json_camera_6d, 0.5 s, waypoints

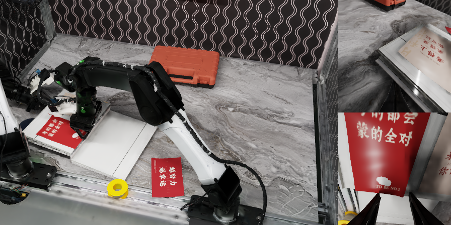R -261 53 1199, -14 69 71, 20 -69 70, 56. L -409 -27 1344, 81 31 50, 30 51 -81, 0. Camera 938, 0 -72 -70
{"right": {"position": [-0.261, 0.053, 1.199], "rotation": [-0.969, -0.244, 0.040, 0.201, -0.686, 0.699], "gripper": 0.056}, "left": {"position": [-0.409, -0.027, 1.344], "rotation": [0.499, -0.806, -0.319, 0.302, 0.507, -0.808], "gripper": 0.000}}

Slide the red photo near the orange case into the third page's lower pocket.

{"right": {"position": [-0.272, 0.059, 1.209], "rotation": [-0.937, -0.325, 0.127, 0.320, -0.660, 0.679], "gripper": 0.056}, "left": {"position": [-0.409, -0.027, 1.344], "rotation": [0.499, -0.806, -0.320, 0.302, 0.507, -0.807], "gripper": 0.000}}
